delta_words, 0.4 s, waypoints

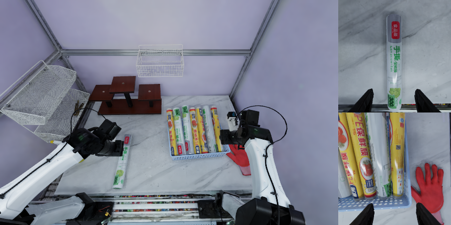R 294 614 340, -1 88 47, 100 0 2, 56. L -256 625 276, -1 95 32, 100 1 1, 61. Camera 793, 0 78 63, 100 0 0

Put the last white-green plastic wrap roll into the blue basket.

R right 0 close 1 L left 1 down 92 near 14 tipaway 2 open 7
